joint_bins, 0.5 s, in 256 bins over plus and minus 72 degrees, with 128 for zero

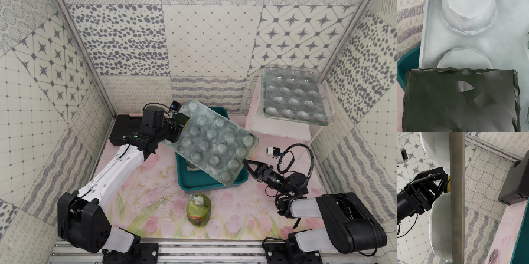R joints 9 82 11 83 -48 76, 279 -135 212, 55 83 14, 39 -10 -92, 4. L joints -20 83 74 -21 4 14, 418 143 280, 77 -37 -51, -50 -85 -15, 51. Camera -119 55 884, 64 0 -77, 0 -100 0

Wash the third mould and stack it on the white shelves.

128 128 128 127 127 128 0 125 106 102 132 125 127 127
